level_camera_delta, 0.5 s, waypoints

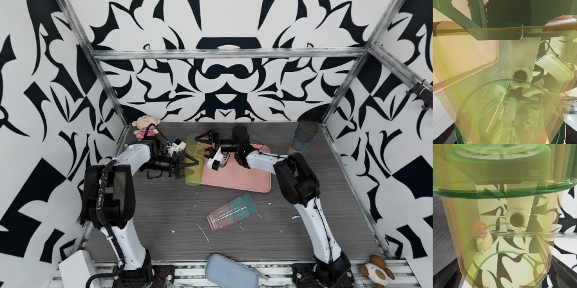R -73 644 505, -100 1 -1, -1 -100 -5, 90. L -90 648 399, 95 30 2, 30 -95 -8, 80. Camera 802, 0 78 62, 100 0 0

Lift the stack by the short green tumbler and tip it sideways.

R488501502500501500500 L500500500500500500459
